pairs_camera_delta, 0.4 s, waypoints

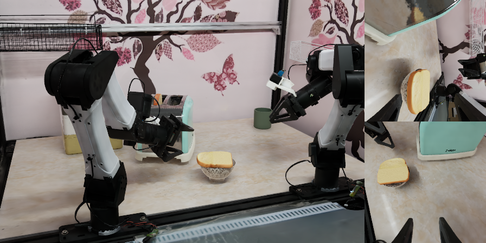R 279 -11 1173, -77 55 32, 20 -27 94, 37. L 5 55 1113, 73 17 66, 43 -87 -25, 71. Camera 488, 0 -96 -28

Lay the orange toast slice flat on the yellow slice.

R: position x=+0 y=+0 z=+0 grip=+1 | L: position x=-33 y=-66 z=+21 rotation rx=-1.4 ry=-1.0 rz=+22.7 grip=-10
